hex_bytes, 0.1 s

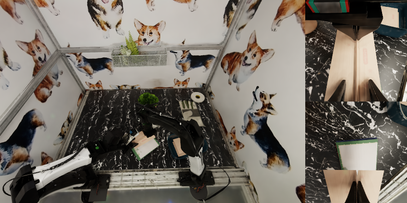R -30 759 361, 4 100 1, 53 -1 -85, 2. L -114 755 309, 64 65 41, 53 0 -85, 37. Camera 884, -1 77 64, 100 1 0

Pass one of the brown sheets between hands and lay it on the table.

800800800800800800FFF8038027FD8008008009C8
